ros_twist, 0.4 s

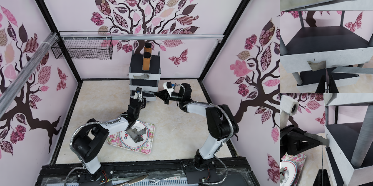R 403 -90 206, 31 95 -8, 95 -31 -2, 2. L 412 17 206, 95 -29 -13, -30 -95 -1, 6. Camera -112 80 870, 62 -7 -78, -9 -100 2

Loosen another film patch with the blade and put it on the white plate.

right_twist: {linear: {x: -0.033, y: -0.085, z: 0.039}, angular: {x: 0.00, y: -0.02, z: -0.01}}
right_gripper: {position: 0.000}
left_twist: {linear: {x: -0.010, y: 0.001, z: 0.002}, angular: {x: 0.00, y: 0.00, z: 0.00}}
left_gripper: {position: 0.000}
